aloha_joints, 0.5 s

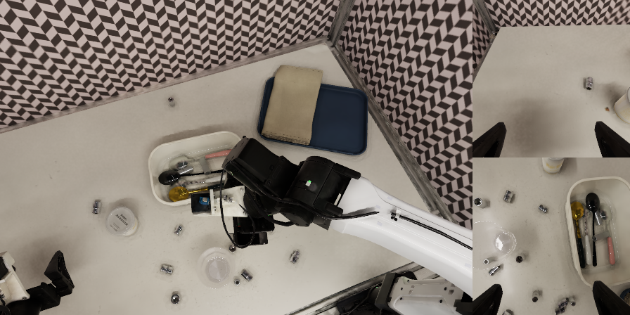R joints 38 90 79 -53 -12 -36, 276 -46 178, 20 42 -88, 96 -25 10, 89. L joints 22 65 21 14 21 12, 325 364 110, 88 -4 -48, -5 -100 0, 89. Camera 142 1 766, 37 -15 -92, -35 -94 1
[0.376, 1.136, 0.359, 0.248, 0.369, 0.206, 1.00, 0.665, 1.565, 1.373, -0.925, -0.209, -0.631, 1.00]

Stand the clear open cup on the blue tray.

[0.416, 1.159, 0.382, 0.247, 0.366, 0.204, 1.00, 0.800, 1.238, 0.884, -0.534, -0.261, -0.384, 1.00]
